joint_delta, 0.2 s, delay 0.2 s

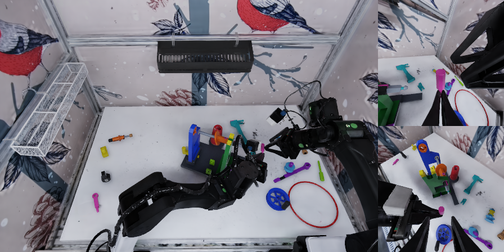R joints 1 76 83 -68 -34 -38, 295 -205 283, 37 58 -72, 77 -63 -10, 39. L joints -66 112 71 32 -25 -22, 292 -188 217, 75 -64 -15, -58 -76 29, 4. Camera -126 71 876, 65 0 -76, -1 -100 0

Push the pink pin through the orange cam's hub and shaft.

R514504482529509516501 L500500500500500500496
